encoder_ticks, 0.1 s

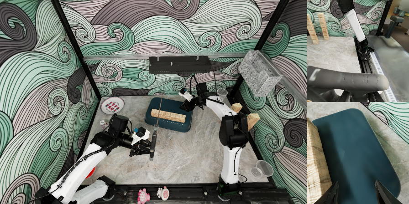R joints 7 121 102 -40 -31 -36, 503 -146 144, 38 57 -73, 80 -59 -4, 60. L joints -26 58 53 -43 66 38, 130 64 277, -19 -94 -29, -98 16 12, 27. Camera -141 35 897, 67 3 -74, 1 -100 -3
2128,3427,3213,1595,1692,1640,60,1749,2710,2652,1561,2803,2484,27

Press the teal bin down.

2150,3486,3297,1645,1825,1804,60,1749,2715,2653,1562,2802,2482,0
